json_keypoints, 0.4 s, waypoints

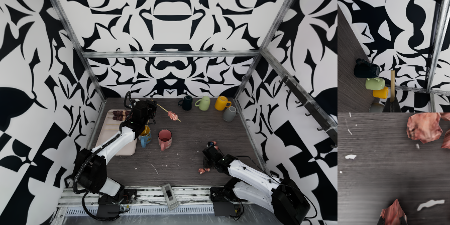R 183 -223 23, 41 0 -91, 1 -100 0, 16. L 446 105 279, 91 -33 -25, 20 -18 96, 3. Camera -128 41 909, 62 -2 -78, -2 -100 1
{"right": {"points": [133.6, -223.4, 132.0, 183.2, -204.9, 22.7, 183.6, -241.3, 22.8]}, "left": {"points": [337.4, 144.7, 309.4, 448.7, 102.9, 290.0, 444.2, 107.1, 268.1]}}

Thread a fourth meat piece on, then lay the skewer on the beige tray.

{"right": {"points": [134.8, -213.1, 203.9, 206.1, -176.6, 113.3, 205.4, -206.4, 105.9]}, "left": {"points": [337.3, 144.8, 309.1, 448.4, 103.2, 288.5, 444.4, 106.9, 269.3]}}
